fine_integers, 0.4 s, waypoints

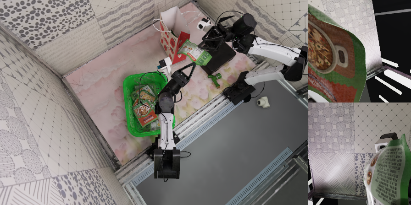R 233 -55 424, 16 97 17, -4 18 -98, 40. L 175 49 420, 9 -86 50, -20 48 85, 1. Camera -15 389 1033, 24 -19 -95, -59 -81 1
23275,-5541,42389,-13876,1583,-778,3954,17524,4912,42015,10448,-231,2344,129

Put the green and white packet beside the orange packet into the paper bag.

23137,-5543,42271,-13935,1584,-703,3952,17531,4905,42032,10504,-305,2376,0
